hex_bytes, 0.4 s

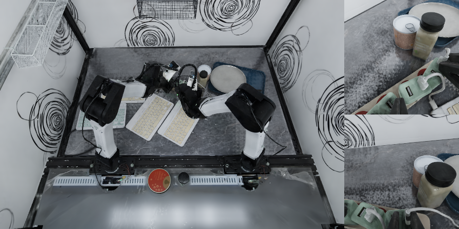R 92 758 561, 13 35 93, 99 3 -15, 16. L 11 763 586, 69 53 50, 59 0 -81, 0. Camera 854, -1 89 45, 100 1 0

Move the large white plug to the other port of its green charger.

8008038038038047F7FFF8657EF7EA80C84E813FFF
